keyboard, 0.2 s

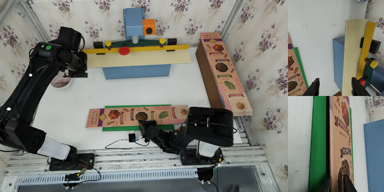R -17 809 318, -56 49 66, 0 -81 59, 18. L -265 565 483, -1 86 50, -4 -50 86, 48. Camera 840, 0 86 52, 100 0 0

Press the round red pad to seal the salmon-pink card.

R> a1
